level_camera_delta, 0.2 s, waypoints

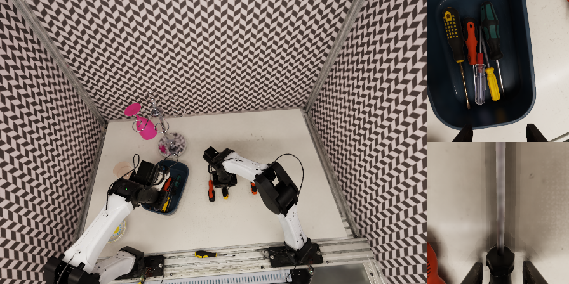R 26 977 403, 2 100 -1, 100 -2 8, 34. L -233 847 303, 12 96 26, 91 0 -41, 49. Camera 993, -2 84 55, 100 3 0

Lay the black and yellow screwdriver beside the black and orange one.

R513463503502500501501 L523515464492522504501
